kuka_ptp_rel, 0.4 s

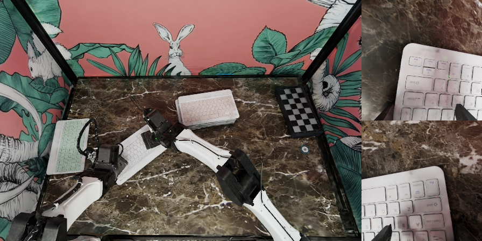R joints 48 148 124 -32 -5 19, 414 169 23, 32 46 -83, 53 -81 -25, 66. L joints -5 83 30 -11 -15 -54, 290 313 23, 45 20 -87, 73 -64 23, 66. Camera 38 31 865, 48 2 -88, 0 -100 -2

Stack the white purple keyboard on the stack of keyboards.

R: PTP_REL {A1 0.34, A2 -0.63, A3 4.54, A4 -5.11, A5 -0.98, A6 -0.12}
L: PTP_REL {A1 -0.38, A2 -4.02, A3 3.97, A4 -6.30, A5 0.48, A6 -0.27}
L: GRIP(66.2)
